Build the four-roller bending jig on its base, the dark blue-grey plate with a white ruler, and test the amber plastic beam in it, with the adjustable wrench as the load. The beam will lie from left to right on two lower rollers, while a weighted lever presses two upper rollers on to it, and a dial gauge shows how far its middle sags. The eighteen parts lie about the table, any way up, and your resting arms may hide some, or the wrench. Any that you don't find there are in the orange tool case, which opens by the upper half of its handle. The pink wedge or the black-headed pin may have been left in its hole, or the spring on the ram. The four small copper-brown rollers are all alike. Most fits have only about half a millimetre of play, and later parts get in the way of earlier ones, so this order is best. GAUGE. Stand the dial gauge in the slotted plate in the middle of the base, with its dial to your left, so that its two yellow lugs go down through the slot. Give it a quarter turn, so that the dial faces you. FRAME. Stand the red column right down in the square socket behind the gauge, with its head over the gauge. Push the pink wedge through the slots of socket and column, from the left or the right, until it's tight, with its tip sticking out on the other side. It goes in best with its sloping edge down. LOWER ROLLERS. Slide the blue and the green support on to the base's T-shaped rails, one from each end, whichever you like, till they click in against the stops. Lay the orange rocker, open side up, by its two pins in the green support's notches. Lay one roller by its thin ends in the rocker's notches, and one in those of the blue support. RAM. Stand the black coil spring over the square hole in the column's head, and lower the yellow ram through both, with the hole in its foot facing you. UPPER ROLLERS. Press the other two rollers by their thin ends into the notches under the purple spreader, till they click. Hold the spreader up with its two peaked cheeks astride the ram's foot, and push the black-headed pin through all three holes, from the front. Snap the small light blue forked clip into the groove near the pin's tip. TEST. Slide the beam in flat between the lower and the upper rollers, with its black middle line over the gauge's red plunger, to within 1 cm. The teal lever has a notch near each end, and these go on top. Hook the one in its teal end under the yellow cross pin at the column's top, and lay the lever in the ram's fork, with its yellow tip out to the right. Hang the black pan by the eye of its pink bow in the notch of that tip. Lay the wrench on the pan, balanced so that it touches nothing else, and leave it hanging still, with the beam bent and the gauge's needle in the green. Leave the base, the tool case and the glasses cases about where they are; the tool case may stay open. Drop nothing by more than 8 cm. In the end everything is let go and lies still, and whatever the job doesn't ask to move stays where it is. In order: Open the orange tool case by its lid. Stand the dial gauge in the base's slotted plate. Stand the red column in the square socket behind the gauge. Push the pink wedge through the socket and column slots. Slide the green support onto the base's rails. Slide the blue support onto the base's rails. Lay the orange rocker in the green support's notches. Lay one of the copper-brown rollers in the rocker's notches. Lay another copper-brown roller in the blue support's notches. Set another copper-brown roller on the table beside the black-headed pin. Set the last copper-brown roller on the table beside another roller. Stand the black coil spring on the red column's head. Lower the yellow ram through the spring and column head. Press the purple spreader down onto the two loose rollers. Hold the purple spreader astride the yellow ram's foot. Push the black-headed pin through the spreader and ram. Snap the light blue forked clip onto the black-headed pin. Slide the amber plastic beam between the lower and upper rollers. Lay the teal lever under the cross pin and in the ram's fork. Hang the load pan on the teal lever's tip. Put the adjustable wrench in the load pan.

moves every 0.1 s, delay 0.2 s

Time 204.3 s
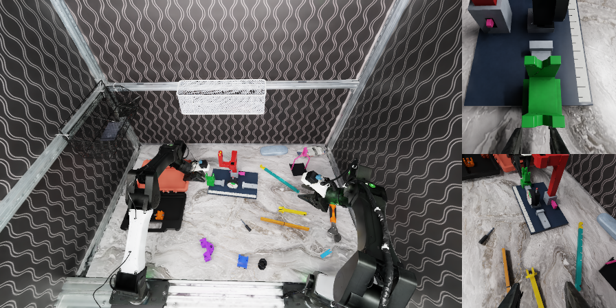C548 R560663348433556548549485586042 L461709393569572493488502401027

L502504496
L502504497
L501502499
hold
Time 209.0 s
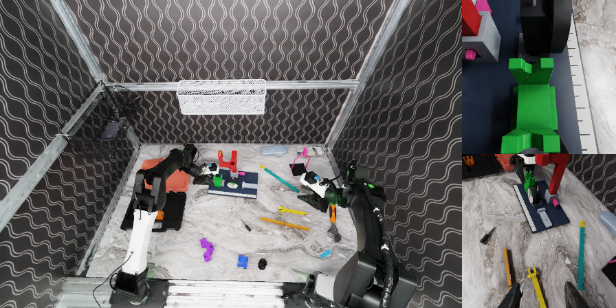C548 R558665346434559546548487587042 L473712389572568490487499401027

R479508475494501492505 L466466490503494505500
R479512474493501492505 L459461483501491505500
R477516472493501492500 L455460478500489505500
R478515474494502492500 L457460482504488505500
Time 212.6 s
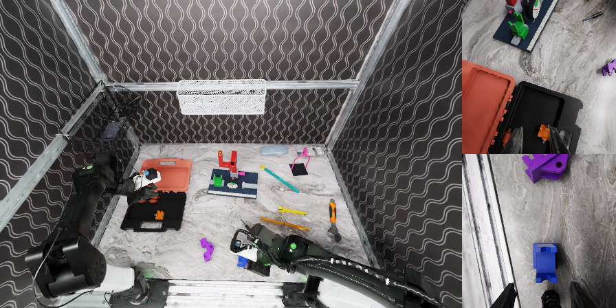C548 R509697298453588509524503597051 L424665349559575530534511406027

R497498505504501502500 L489495499502497505500
R497498504503500502500 L491495500502498504500
R498498503 L494495500502499503500
R499498502 L497497501
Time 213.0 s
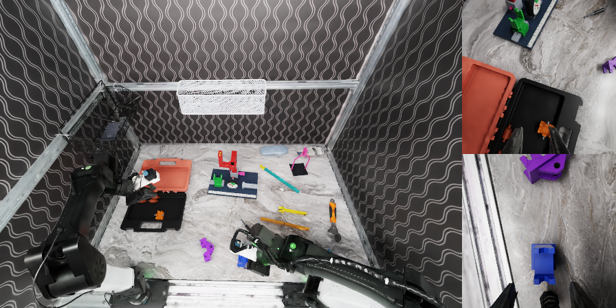C548 R509697298453587510524502597051 L422665349556576531535512407027

hold
hold
hold
hold
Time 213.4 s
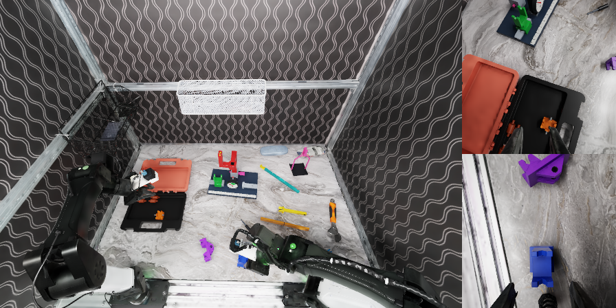C548 R508697299452587511524501597051 L421664349555577532535514407027

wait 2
R499503500
R497504500
R496507500500500499500
R495508501
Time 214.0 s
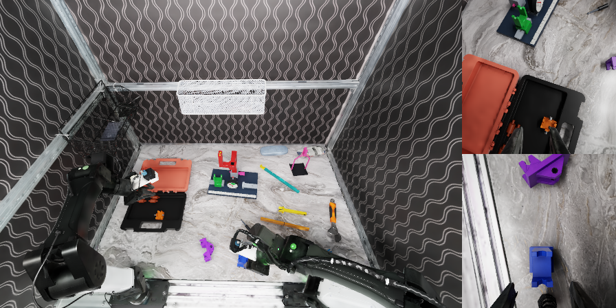C548 R508697299451587511524501597051 L421664349555577532535514407027

R496509501
R496509501
R495509501
R495508501
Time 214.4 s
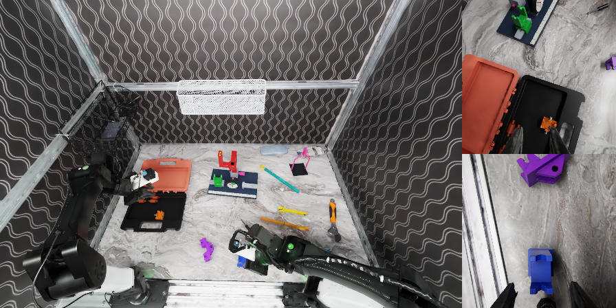C548 R508699299452587512524500597051 L421664349555577532535514407027

R495509500
R495509500
R496509500
R495509500
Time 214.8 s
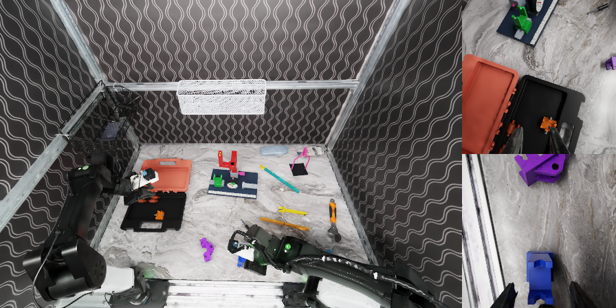C548 R507702300452587512523500597051 L421664349555577532535514407027

R495508500
R495508500
R495509500
R495509501
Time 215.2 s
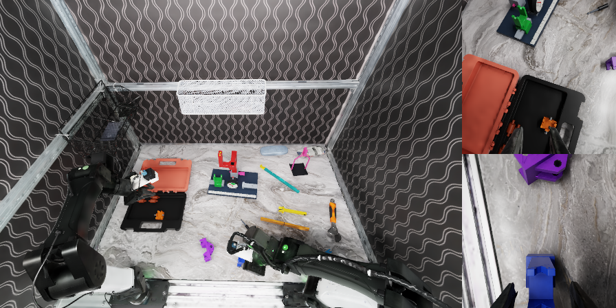C548 R506704300452587512523500597051 L421664349555577532535514407027

R496509500
R497509500498501499500
R497509499
R498508499
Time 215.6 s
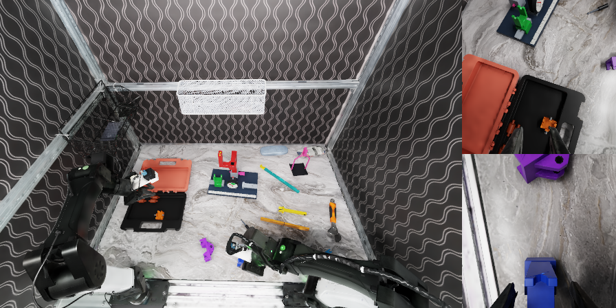C548 R505707300452587512523500597051 L421664349555577532535514407027

R499506498
R498503498
R498502499
R499502498
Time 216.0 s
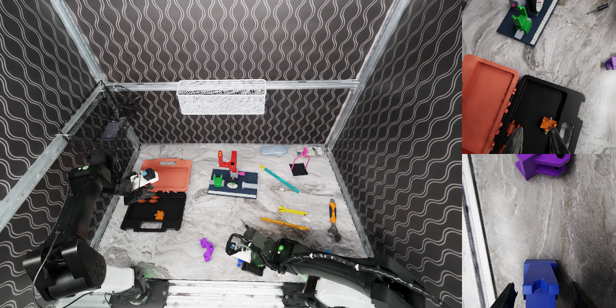C548 R505708300453587511523500597051 L421664349555577532535514407027

R499503498
R499502498
hold
hold
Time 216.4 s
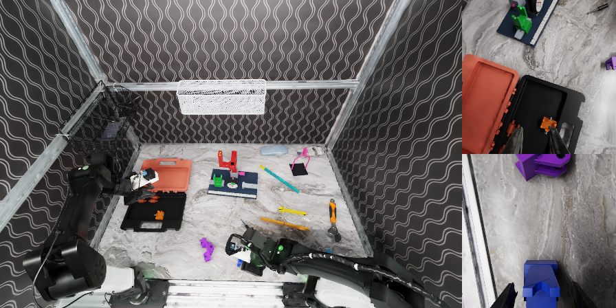C548 R505709300453588511524501597051 L421664349555577532535514407027

hold
hold
R500500500500499500460
R500499500500499500460
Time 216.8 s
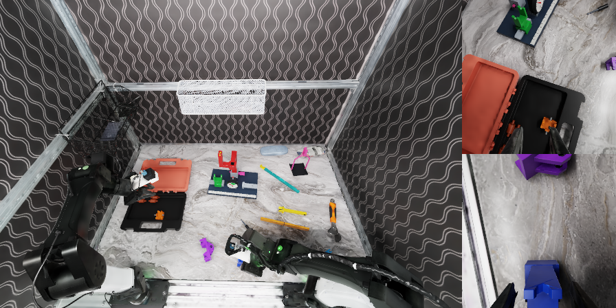C548 R505709300453588511524501597051 L422664349555577532535514407027

R500500500500499500467
R500499500500500500479
R500499500500500500479
R500499500500500500479
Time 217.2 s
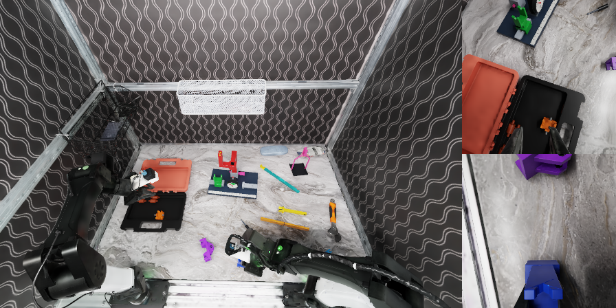C548 R505709300453588511524501597022 L422664349555577532535514407027

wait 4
R502496499500499498490
R505493497499499497490
R509483498498500497490
R512473501498501497490
R518459509499504499490
R524452515500507499490
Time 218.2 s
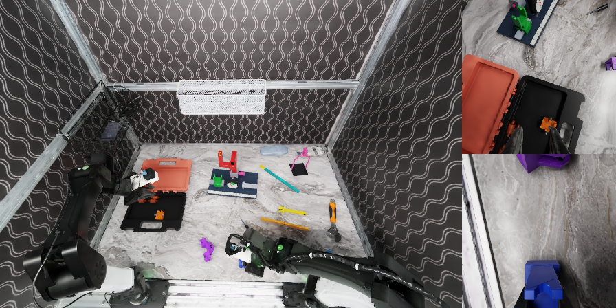C548 R507704300456589509525502597022 L422664349555577532535514407027

R533450522500511499490
R538451525499513499490
R540455531499517499490
R539457534499518499490
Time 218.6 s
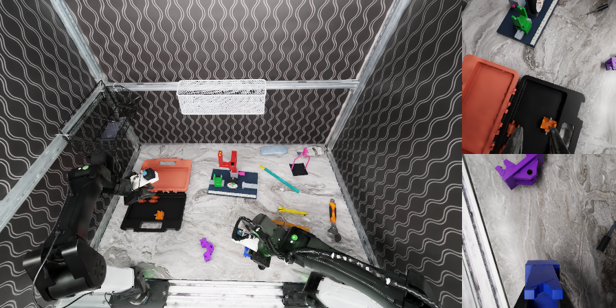C548 R514689308455588518538501593022 L422664349555577532535514407027

R531466529499515500490
R524474524499512500490
R518482519499510500490
R516484520499510500490
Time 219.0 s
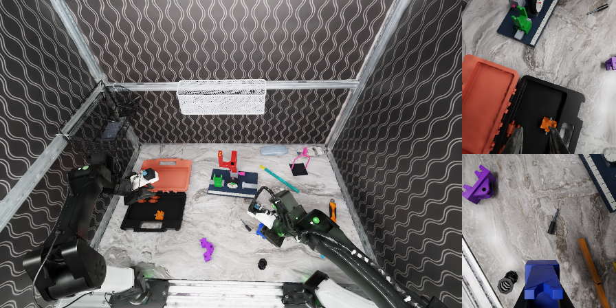C548 R526677321460587528557500582022 L422664349555577532535514407027

R515483523501512501490
R514483526502513501490
R514484527502513502490
R515485529502514501490
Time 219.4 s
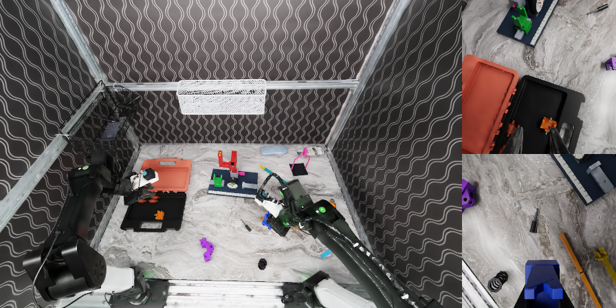C548 R531673327463587532566500575022 L422664349555577532535514407027

R514487530502515501490
R513489530503516501490
R512490531503516501490
R513489534505517502490
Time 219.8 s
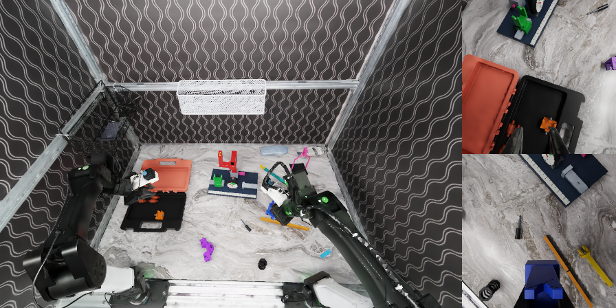C548 R535670335468587537576501565022 L422664349555577532535514407027

R511490536506517502490
R510492537506517502490
R509493537506517502490
R510494538507517502490
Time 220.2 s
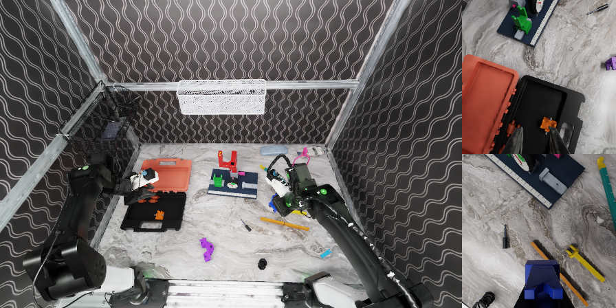C548 R538670342473587541584501554022 L422664349555577532535514407027

R510498544507520502490
R509501549508523502490
R508501547508522502490
R505505547508522502490
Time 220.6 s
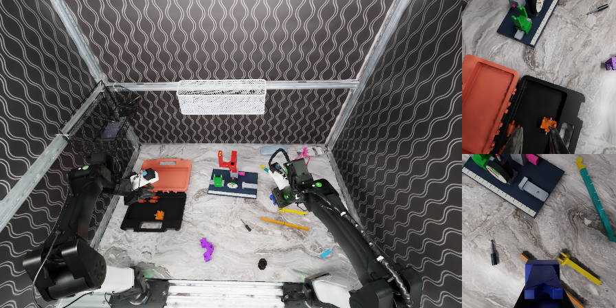C548 R541673352479587545592501540022 L422664349555577532535514407027

R503507547509522502490
R502508546509521502490
R500513545508521502490
R497515544508520502490
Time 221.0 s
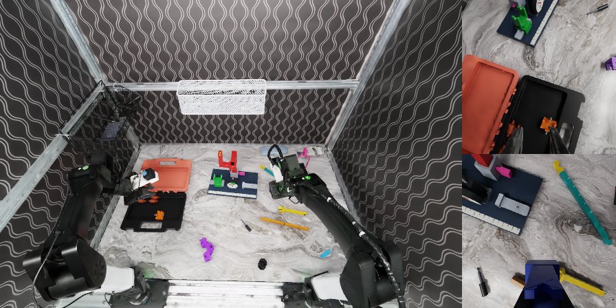C548 R542680362488586549598501521022 L422664349555577532535514407027

R496515542508519502490
R495518540508517502490
R494519539508516501490
R492519536508515501490
